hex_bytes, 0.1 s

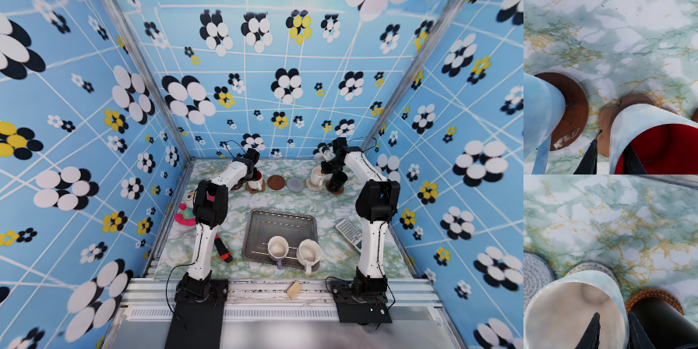R 356 693 592, -7 93 37, 98 0 19, 24. L -84 726 576, -7 90 43, 99 1 13, 24. Camera 798, 0 77 64, 100 1 0

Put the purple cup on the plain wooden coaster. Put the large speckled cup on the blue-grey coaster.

7D07937328158207C5BE37E88316ED7938388A2BD7
